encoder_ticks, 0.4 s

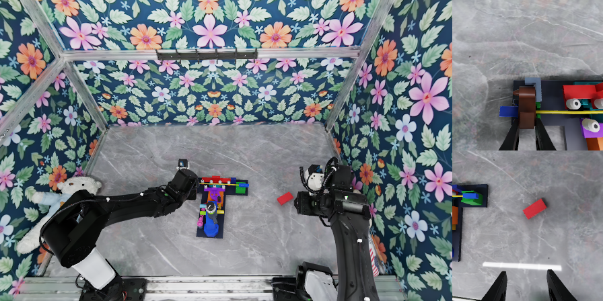R joints -13 54 54 -64 -17 -6, 218 -305 179, 45 18 -88, 0 -98 -20, 42. L joints -40 97 49 -2 -26 -27, 358 97 68, 72 -5 -69, -8 -100 -1, 18. Camera -119 -67 883, 62 1 -78, 0 -100 -1
1903,2662,2658,1318,1857,1981,42,1592,3153,2610,2025,1757,1744,18

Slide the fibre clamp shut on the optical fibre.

1903,2662,2658,1318,1857,1981,43,1593,3149,2611,2037,1751,1744,30
